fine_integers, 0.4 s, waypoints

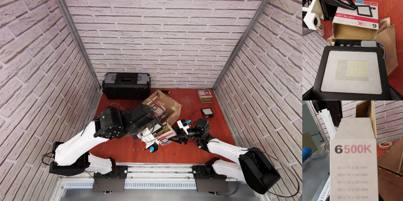R 156 -49 216, -12 99 -2, 96 11 -25, 37. L 145 76 374, 48 -41 -78, -32 74 -59, 90. Camera -128 71 893, 63 -1 -78, 0 -100 2
15612,-4877,21569,-12575,-11045,-9221,3735,14518,7613,37417,-6487,25596,-7623,9039

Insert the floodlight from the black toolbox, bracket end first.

15351,-4928,22048,-12377,-11145,-9399,3500,14600,6307,37429,-5283,25558,-7752,4988
